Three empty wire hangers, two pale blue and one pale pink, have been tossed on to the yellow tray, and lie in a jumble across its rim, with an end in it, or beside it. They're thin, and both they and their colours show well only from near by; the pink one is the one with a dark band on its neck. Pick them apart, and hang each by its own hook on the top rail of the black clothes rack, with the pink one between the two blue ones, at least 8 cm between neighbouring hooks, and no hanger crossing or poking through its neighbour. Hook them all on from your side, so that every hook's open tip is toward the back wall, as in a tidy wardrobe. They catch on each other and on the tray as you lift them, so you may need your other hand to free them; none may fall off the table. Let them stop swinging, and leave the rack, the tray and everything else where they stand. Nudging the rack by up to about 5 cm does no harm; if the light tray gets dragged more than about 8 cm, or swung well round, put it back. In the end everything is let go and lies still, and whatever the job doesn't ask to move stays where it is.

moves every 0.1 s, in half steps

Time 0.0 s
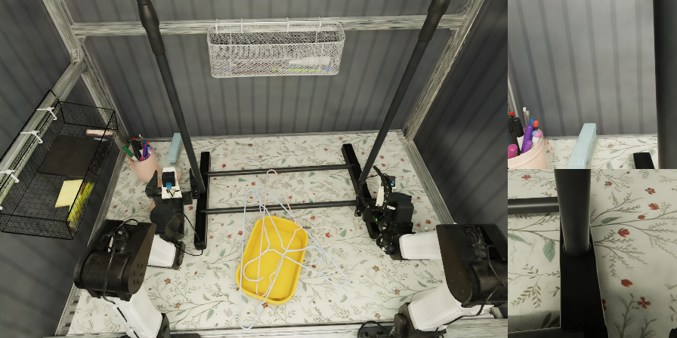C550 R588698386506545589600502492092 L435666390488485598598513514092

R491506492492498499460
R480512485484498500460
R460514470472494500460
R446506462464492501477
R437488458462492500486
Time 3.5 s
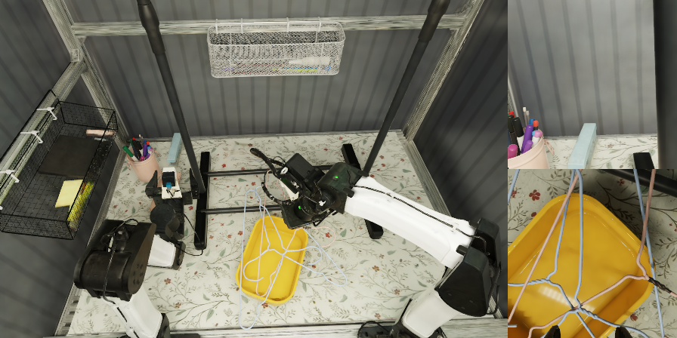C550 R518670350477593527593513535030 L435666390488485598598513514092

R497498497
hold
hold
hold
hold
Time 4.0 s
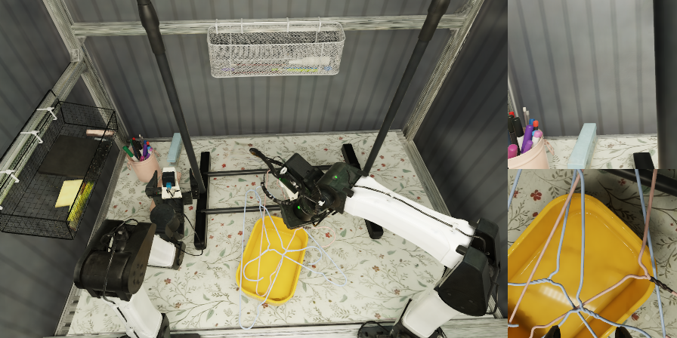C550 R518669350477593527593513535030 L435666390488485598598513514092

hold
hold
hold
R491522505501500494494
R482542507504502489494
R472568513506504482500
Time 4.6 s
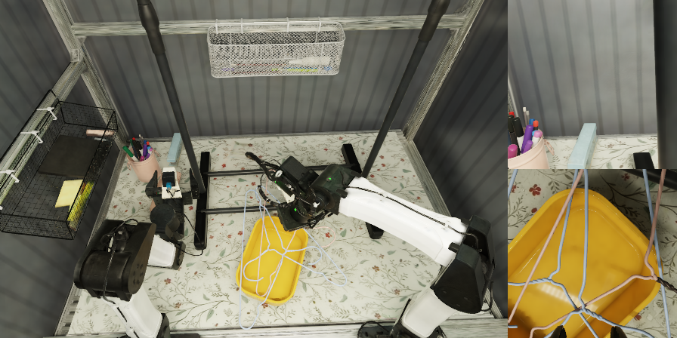C550 R515673349479594526593511536025 L435666390488485598598513514092

R470580520511508478500
R479576522514510479500
R487574526513512481500
R493564526514510486500
R496556527513510487500
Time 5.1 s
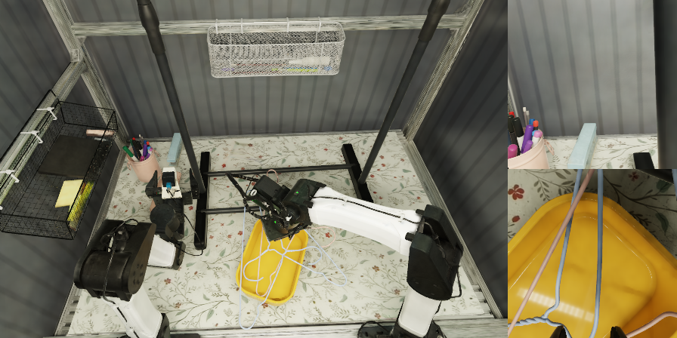C550 R510685351490595529594500534025 L435666390488485598598513514092

R501542520510508490500
R504536520508506494500
R507532518507504496500
R510534518506504495500
R511536517505504493500
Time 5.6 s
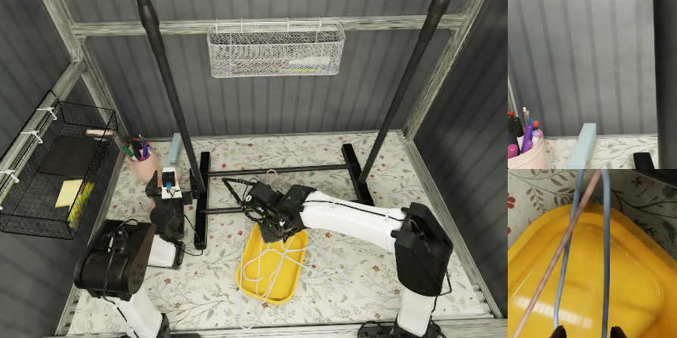C550 R508691353492595532595497532025 L435666390488485598598513514092

R511534517503502495500
R514530517503502495500
R514530517503502495500
R513530516503502495500
R516528513503502495500
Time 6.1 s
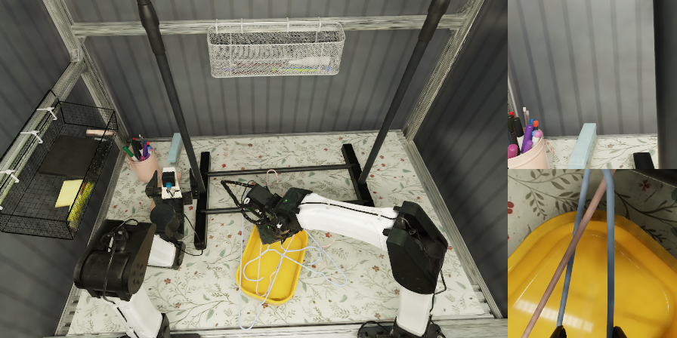C550 R507695354492594532595497532025 L435666390488485598598513514092

R517522512503502495500
R519516510503502495500
R519512510503502495500
R519512510502502493500
R519512510502502493500
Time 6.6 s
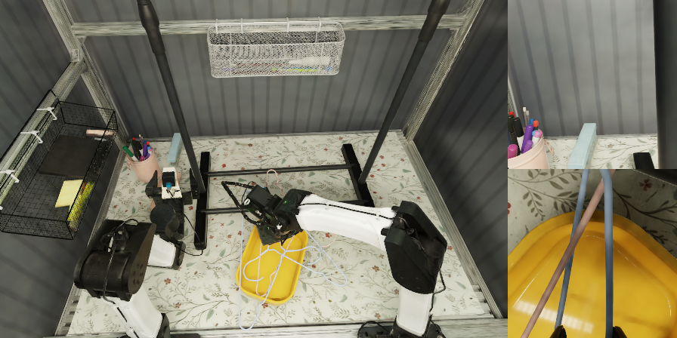C550 R507696354492594533595497532025 L435666390488485598598513514092

R518510509502502493500
R512510506
R507506502
hold
hold
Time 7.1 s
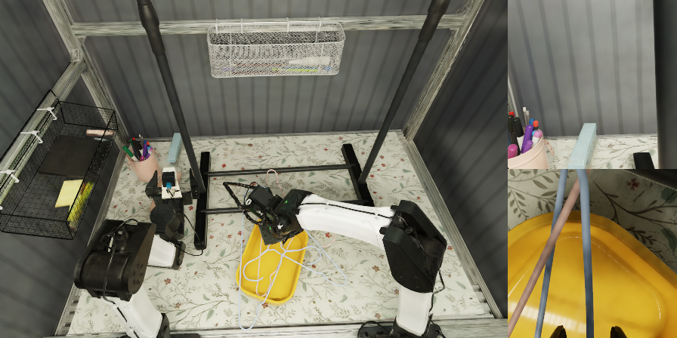C550 R509698355495594533595494531025 L435666390488485598598513514092

hold
hold
R500500500500500500475
R500500500500500500475
R500500500500500500492
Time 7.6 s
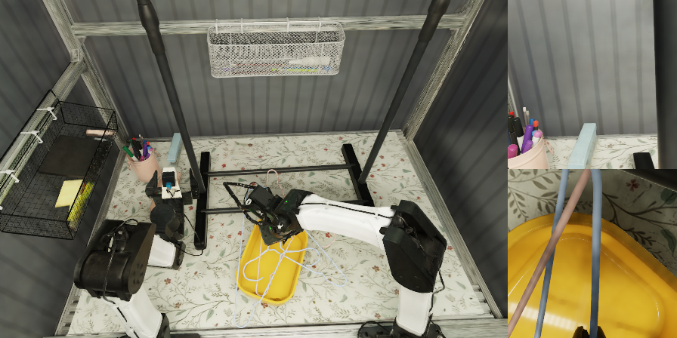C550 R509697355495594534595494532003 L435666390488485598598513514092

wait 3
R500492500
R500486500
R500472500
R499460498
R497446500
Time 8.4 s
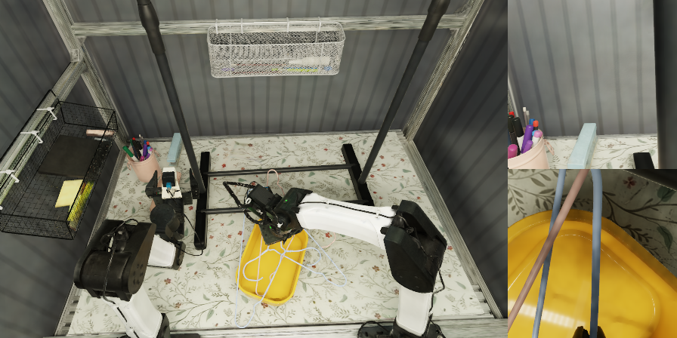C550 R510696355496594533595493532003 L435666390488485598598513514092

R496436501
R497426500
R499418498
R500406497
R503400495
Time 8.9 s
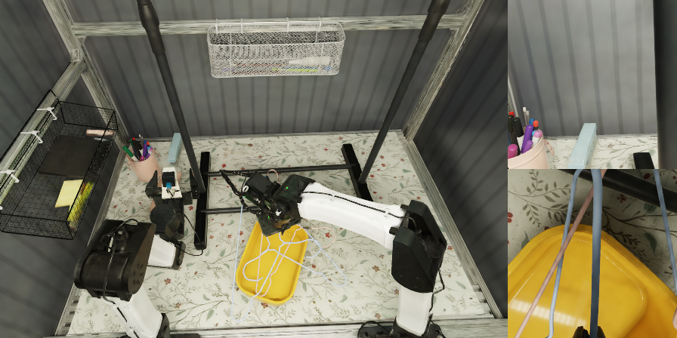C550 R508686356496594533595493532003 L435666390488485598598513514092

R505424493
R510454490
R511478488
R508482491
R503480495
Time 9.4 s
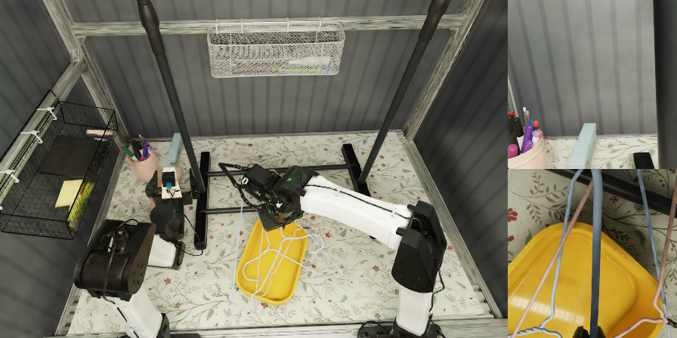C550 R509679356496594533595493532003 L435666390488485598598513514092

R500478497
R499478498
R497478500502500506497
R497482500502500506497
R498486501
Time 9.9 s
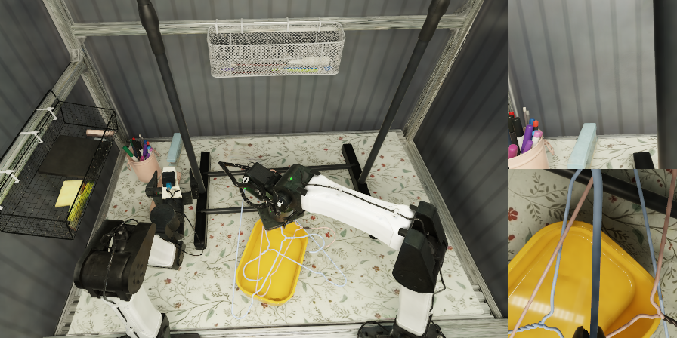C550 R509678356496594533595493532003 L435666390488485598598513514092

R497490500
R497494500
hold
hold
hold
R500494503506492501497 L500500500500500500460
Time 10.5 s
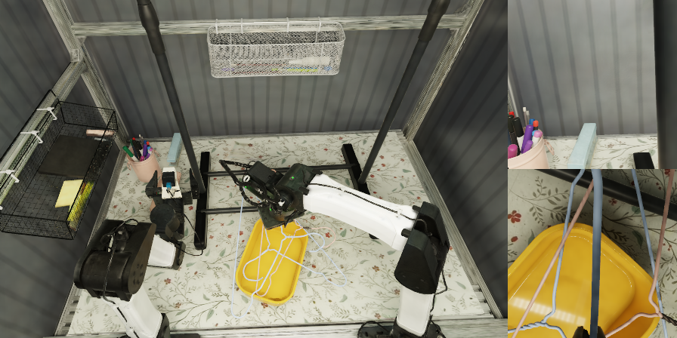C550 R509676356495594534595494532003 L435666390488485598598513514082

R499486508508486501497 L500500500500500500460
R501472517518472500497 L500500500500500500464
R503468523524462498497 L500500500500500500484
R509464526529456494497 L500500500500500500491
R512460531532454495497
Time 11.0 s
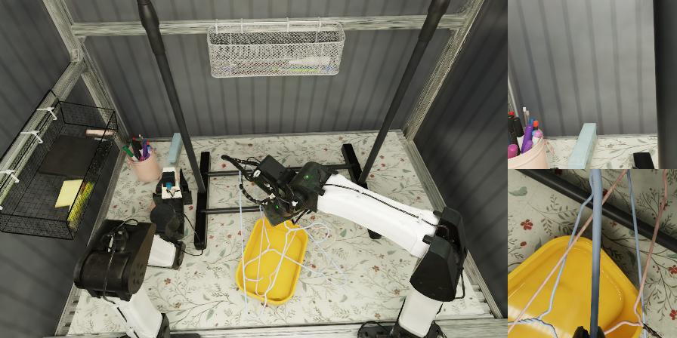C550 R510669358486590542588492547003 L435666390488485598598513514037

R514458533533452493497 L520500484494502499500
R514458530536452494497 L542500469489502499500
R509464526533456493497 L560494451486506499500
R503470523531460493497 L564486445487504497500
R501476523527462496497 L558494445486502499500
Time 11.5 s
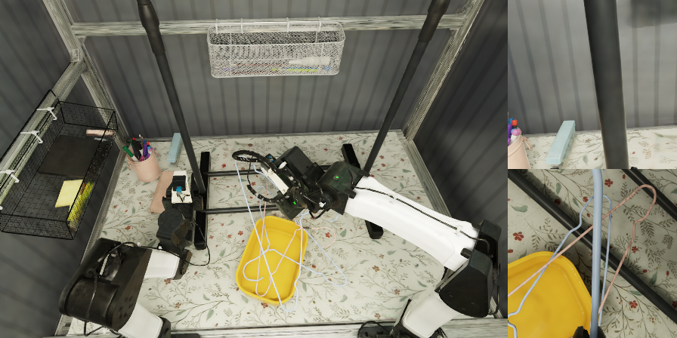C550 R513659361476582552575482563003 L445663384494488599599512508037

R497488518520472496497 L537508463484498500500
R495488517519472498497 L534510462486500501500
R494484515519472498497 L538504458487502500500
R497480515522470498497 L548494448490506500500
R494484512517474499497 L538492458493504501500
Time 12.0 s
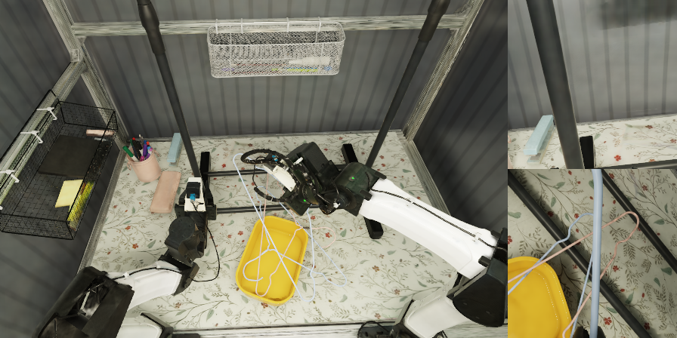C550 R516654364468575558564472572003 L458659374501491600599512500037

R493482511518474500497 L534496459492504499500
R493482511520472499497 L537500457490504500500
R496482511523470499497 L548492448490506500500
R494486512518474500497 L537494460493506501500
R493482511520474499497 L532492461493504501500
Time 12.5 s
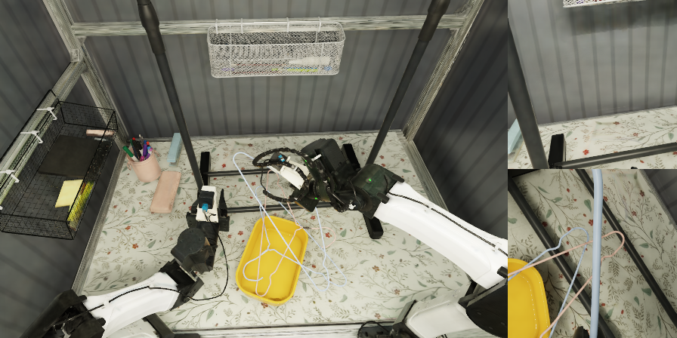C550 R518649364461570560554464576003 L468656365509493599599511492037

R490482510521472501497 L534488457493504501500
R492480509523470499497 L547474444494508499500
R492484509520474499497 L534472459496506498500
R489480509521474501497 L528470462497504497500
R491482508523472499497 L531470456496506498500
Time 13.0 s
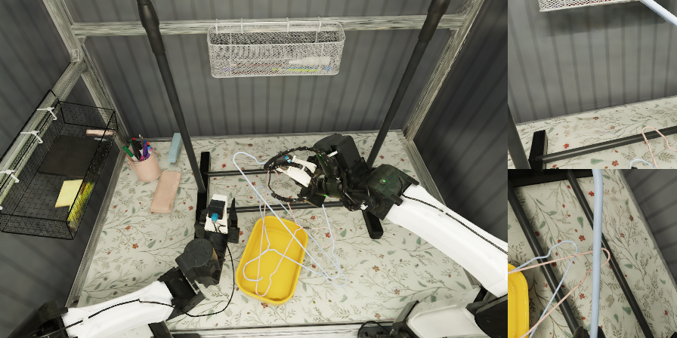C550 R519644365453563562543455578003 L477653355516496599598511484037

R494480508524470501497 L541464443495510497500
R491484508521474501497 L531464456496508495500
R489480506523474502497 L524466457496506495500
R488482504524472501497 L528470452495508497500
R492480506526470500497 L537462441495512497500
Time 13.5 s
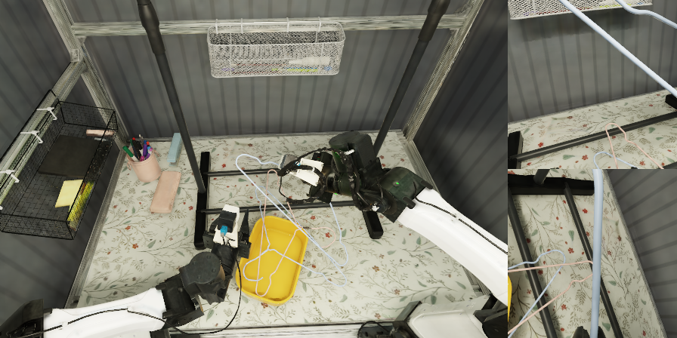C550 R521639366445556562533446577003 L487647343528497596596509473037

R489482506521474501497 L526464456496508495500
R488482504524474501497 L521464457496506495500
R490482503524472501497 L525468451495508497500
R493480504526470500497 L533458439495514494500
R490482503523474499497 L523462453495510494500
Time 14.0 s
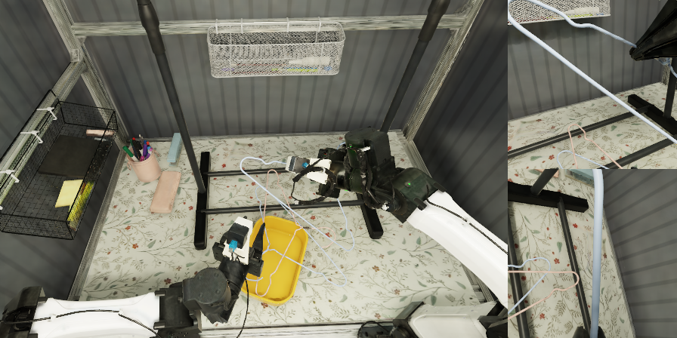C550 R522634366438548561523436574003 L495640331539498592592506461037

R488484502524474501497 L520464455496510495500
R490484500526472500497 L524466450495512497500
R494482502528470500497 L532460438495516494500
R491484502524474501497 L525466451496512495500
R490482500528472500497 L536470471495512497500
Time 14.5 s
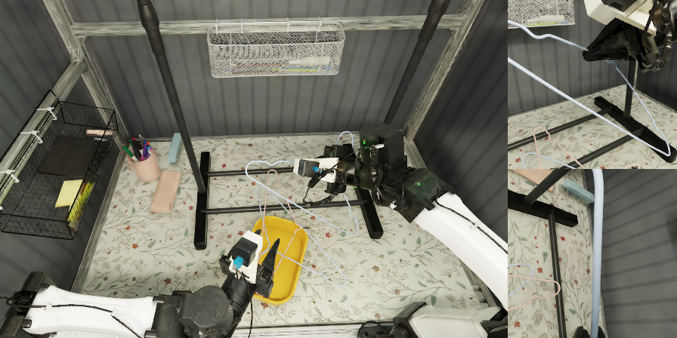C550 R524630366430541559514427567003 L502634320550498587587502450037

R493482498530468499497 L551468484493514498500
R494484499530470499497 L554466487495514497500
R496480498534466498497 L537478488496512498500
R496478495540462498497 L515490493497508500500
R501476494544458497497 L505492496
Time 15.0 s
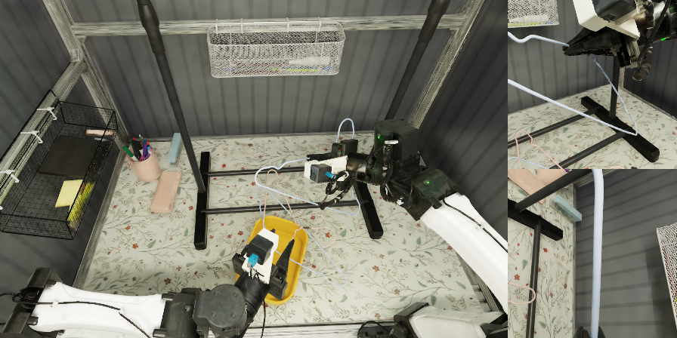C550 R526626366423533555505418557003 L508631318553500585585500447037

R502474493547456498497 L503490497
R502474490550454498497 L503488497
R504476489550454498497 L503486497
R505482491547458498497 L503488497
R505488493543462499497 L502492499
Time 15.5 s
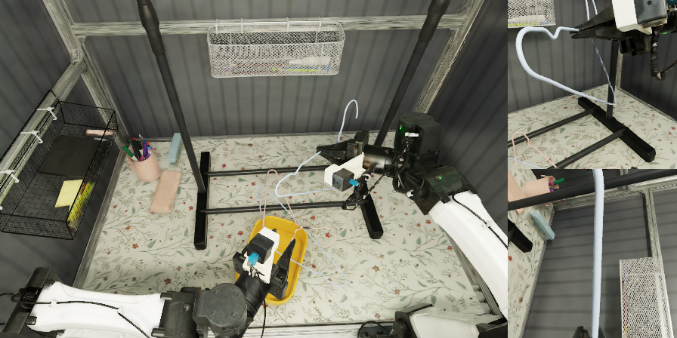C550 R530619366413520545494405531003 L509630318555501584584500445037

R502496496536466499497
R497504500526472500497
R497510503522474498497
R499510506522476498497
R505508509523476499497
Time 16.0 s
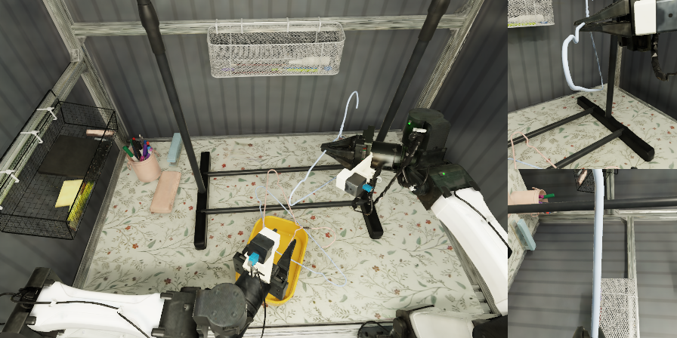C550 R532616365408514535491402515003 L509630318555501583583500445037

R506502508526476500497
R502502506520482502497
R498502504514486501497
R495504504508490501497
R495508507506492501497
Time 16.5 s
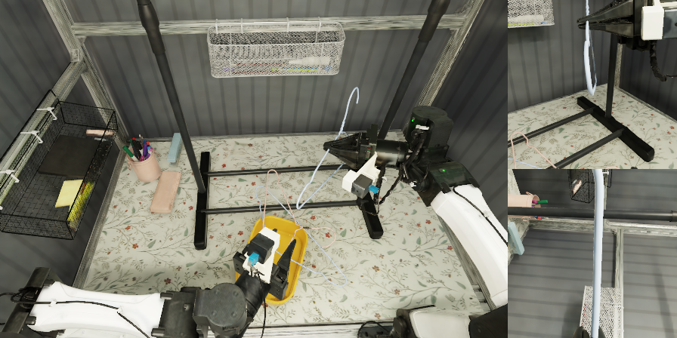C550 R533616365405511531491401506003 L509630318555501583583500445037

R496510508503494500497
R498510510503494500497
R498510510
R498508507
R498504501
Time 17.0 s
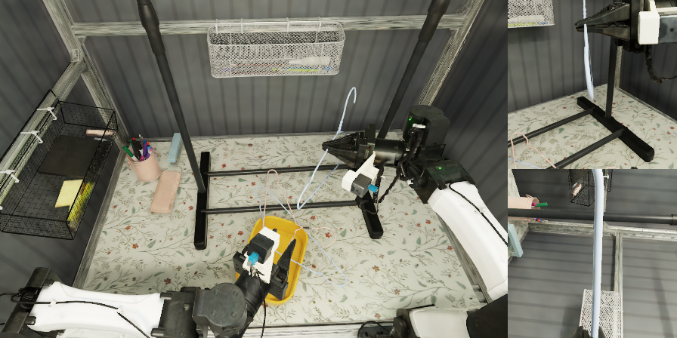C550 R533617366405510528491401505003 L509630318555501583583500445037

hold
hold
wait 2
L510500518
L521500535499498498500
L535502556496498498500
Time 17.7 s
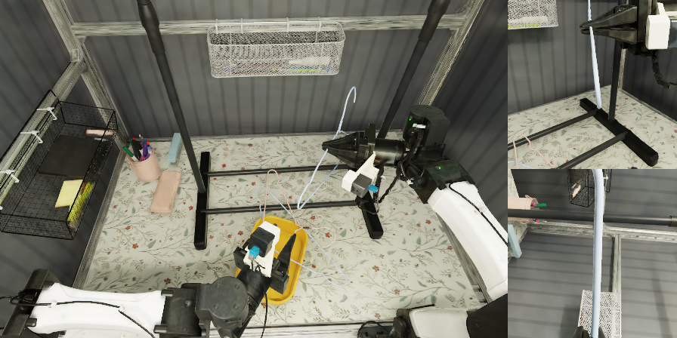C550 R533616366404510528491401504003 L510629322553501585585499447037

L548506559
L543506543496504498500
L539506535496506495500
L535502531496506495500
L532502533496504495500
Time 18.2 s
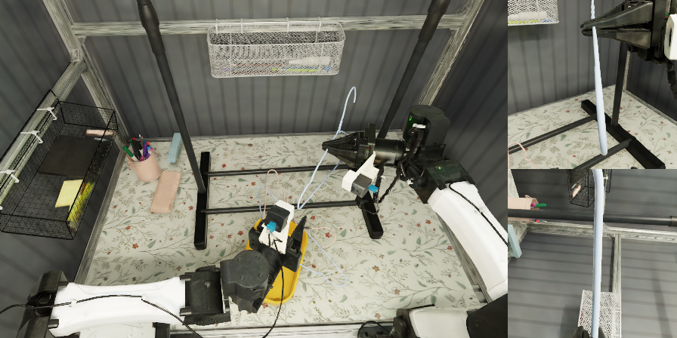C550 R533616366404510528491401504003 L516630330552503585585498448037

L526502523
L522504518
L520502518
L518502519
L518502519
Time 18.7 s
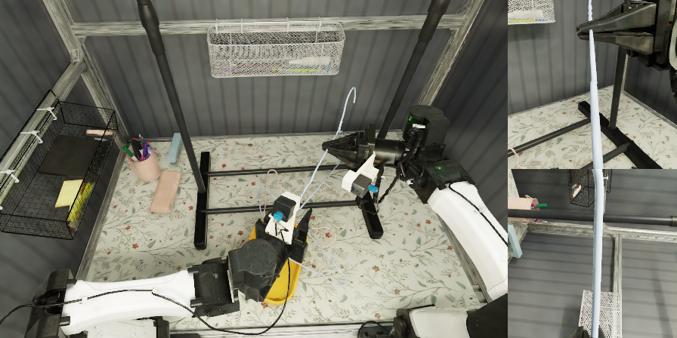C550 R532617366404510528491401504003 L519630335553504585585497447037

L518504519
L518504519
L517504517
L512502511
L509502508
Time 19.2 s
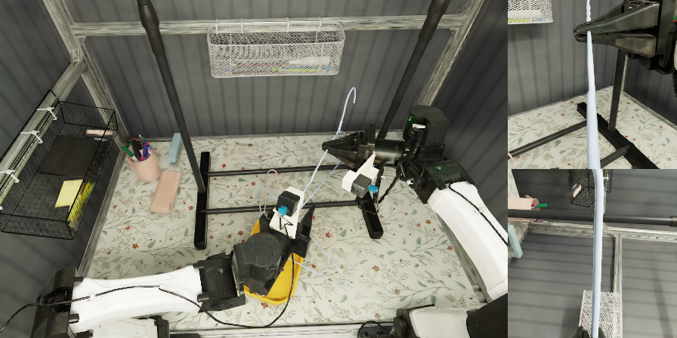C550 R532617366404510528491401504003 L521630337553504585585497447037

L507502505
L505502506
L505502506
L505502506
L505502503
L504502502
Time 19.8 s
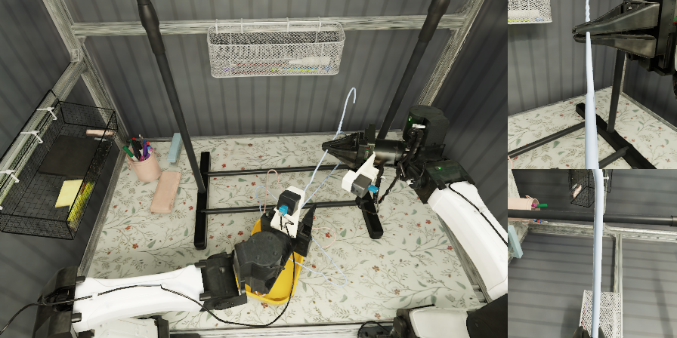C550 R533617366404510528491401504003 L522630338554504584584496447037

hold
hold
hold
L500500500501500502464
L500502500501500502464
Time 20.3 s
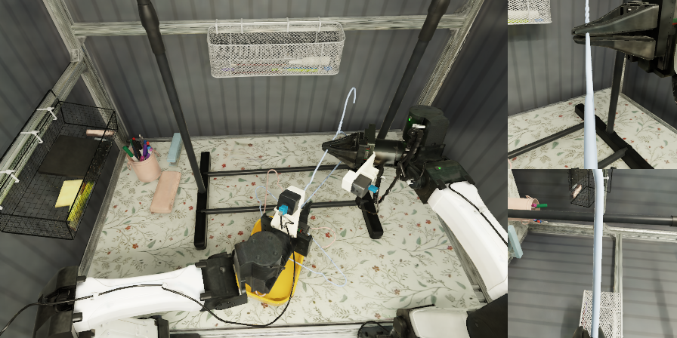C550 R533617366404510528491401504003 L522630338554503584584496446009

L500502500501500502486
hold
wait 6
R498500501500500500540
R498500501500500500540
R500500503500500500529
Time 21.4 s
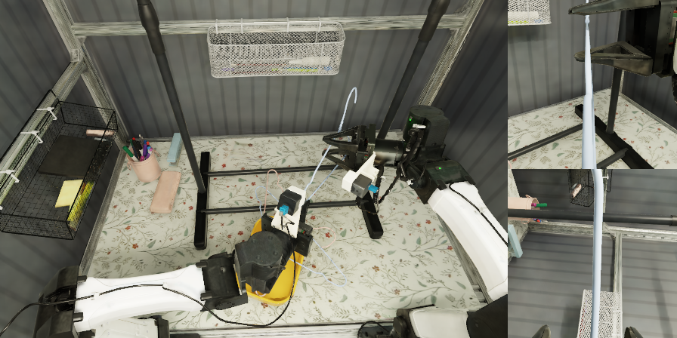C550 R533617366405510528491401504042 L522630338554503584584496446004

R501500502500500500505
hold
hold
hold
hold
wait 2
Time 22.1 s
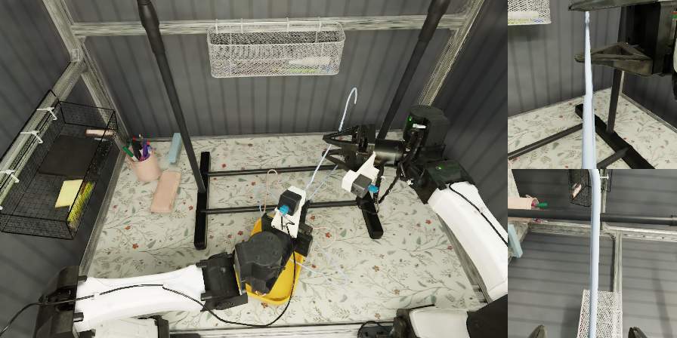C550 R533617366405510528491401504045 L522630338554503584584497446004

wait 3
R509500498
R519498495
R538498490
R549494481
R556486470497496503500 L501484504506494498498
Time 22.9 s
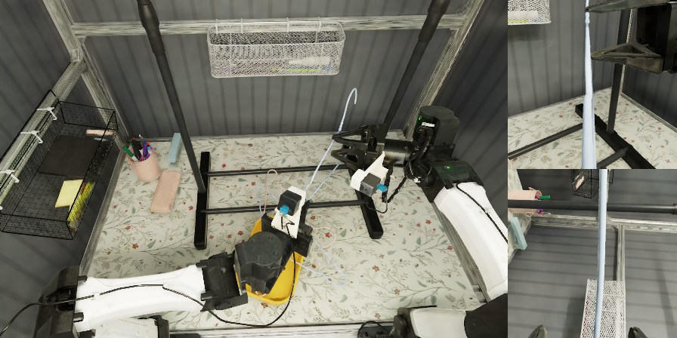C550 R538617367405511531491401506045 L522631338554503584584497446004

R554478461492494506500 L505472506510488497497
R548456464483496514500 L510446510520478496498
R542438469474500521500 L516424513527470496497
R533424473464502529500 L524396511532464492497
R525416477458506531500 L528380506534462491497
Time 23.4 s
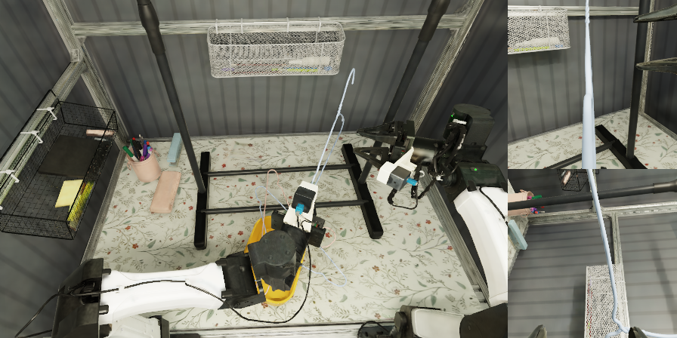C550 R549611364406507534500402518045 L525625341543494590590503457004

R521410478458506534500 L534374501535458492497
R519408479458508534500 L537380498533458496497
R521406478458510537500 L543382499532456498497
R524404478459512538500 L548384499530456499497
R526402479460512540500 L546390499532458498497
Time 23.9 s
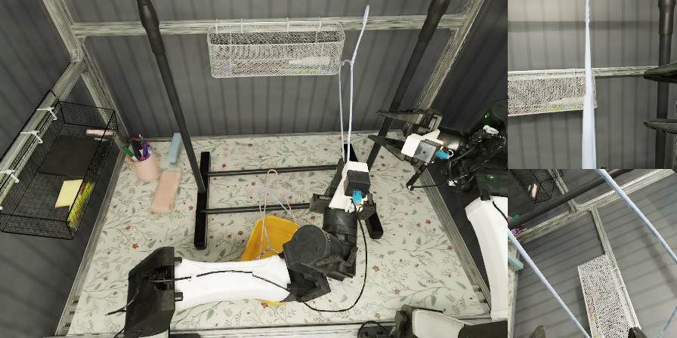C550 R554597361408497540521412542045 L537604343519473594598505482004

R530400480462512542500 L543400499531460500497
R535402482463514543500 L522410524527466501497
R536404484463514546500 L508414548521472504497
R536408481464512547500 L502440537513482510497
R536410481465512549500 L507464525510490515498
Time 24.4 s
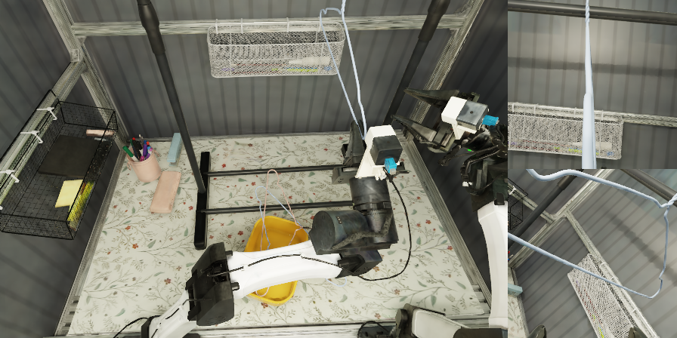C550 R561581358414485549546434559045 L539585350492459591600493505004

R540412480466510551500 L528492503506498521498
R545412479466510551500 L542504494506502523498
R548416479469510551500 L541504493506504521498
R543424480474510547500 L538502492506504521498
R538436487479508543500 L535500492505504516498
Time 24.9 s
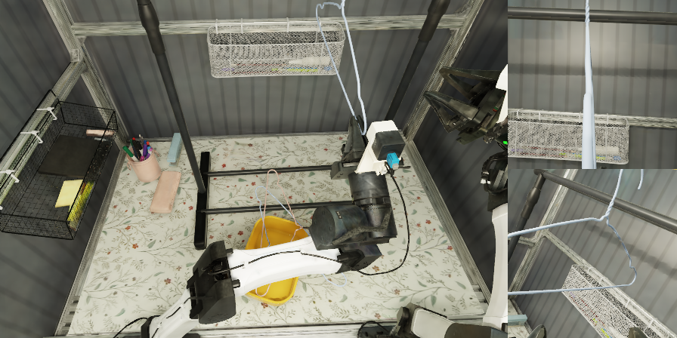C550 R569568355423474559564460566045 L540584350493458590600498506004

R526454491485506533500 L526500494504504512498
R525460493489504527500 L516500497504502507498
R525464495491506523500 L504498499
R525464495492506522500
R524466498494506521500 L496500501
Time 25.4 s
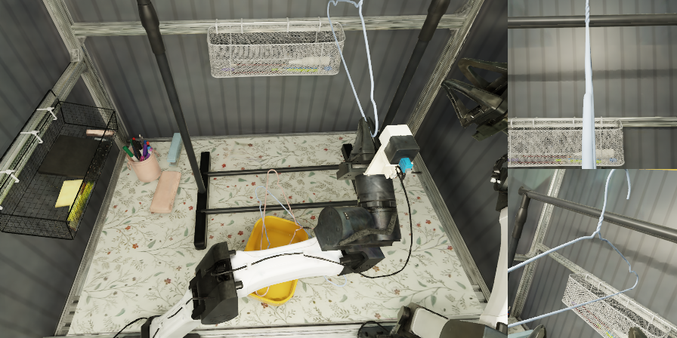C550 R572563353427470562568472567045 L544584350497456590600504505004

R524470501494506521500 L496500501
R524472504494506521500 L496500501
R524474504494506521500 L496500501
R524474504495506519500 L496500501
R521478504497506515500 L496500501
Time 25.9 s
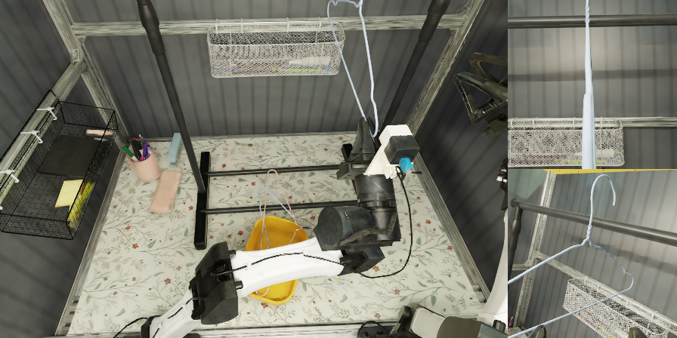C550 R575560352430468564571480567045 L544584350497456590600504505004

R517482505500504513500
R512484506500504510500
R512486506502504509500
R513488507502506509500
R513488507502506509500
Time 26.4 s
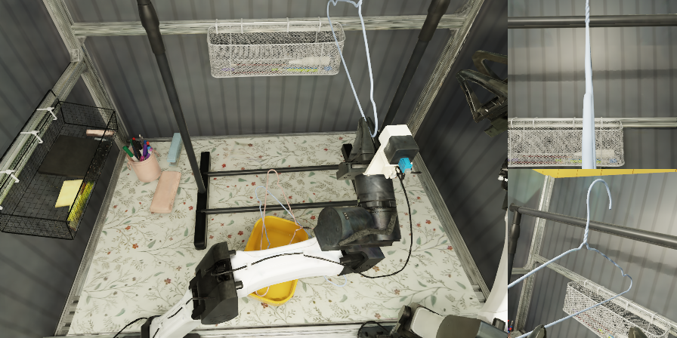C550 R576559352431466565572482567045 L543584350497456590600503505004

R511490507501504507500
R508492504499504506500
R505496503
hold
hold
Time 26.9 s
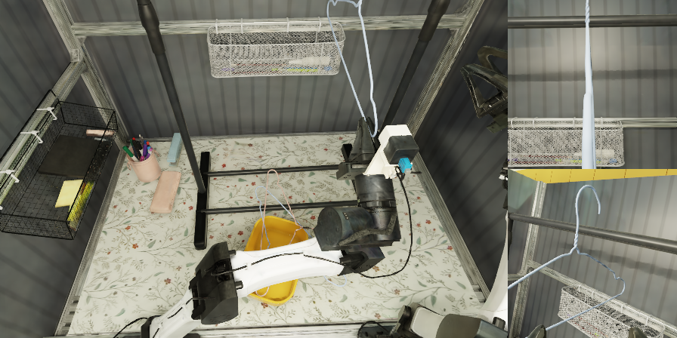C550 R577558353434464566574484566045 L543584350497456590600503505004

hold
R497500497
R497500497
R497500497
R497500497
R497500497
R497500497
R497500497
R497500497 L499502514
R497500497 L497502525
L495502545
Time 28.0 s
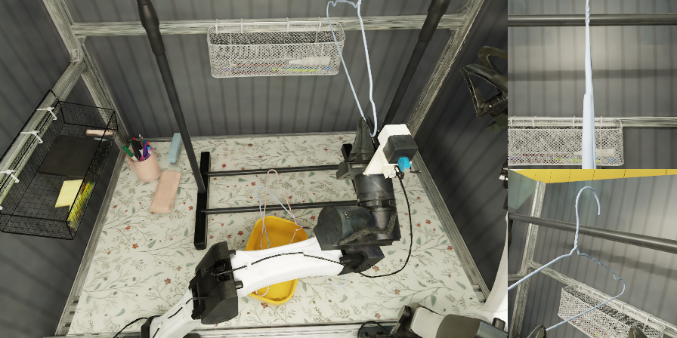C550 R577558353434464566574485565045 L543585351497456590600502505004

L495502563499500498497
L494500575
L494496572
L498498561
L502500553503506497497
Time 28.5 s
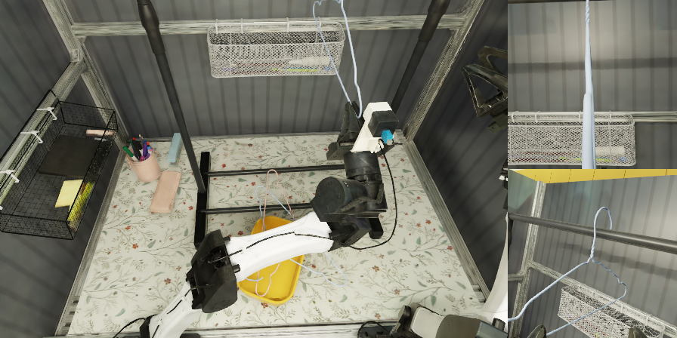C550 R577558353434464566574485565045 L541587365494459591600504508004

L504510540505506496497
L507518531506506498497
L511518520506508498497
L513528516506506501497
L507526512504504499497
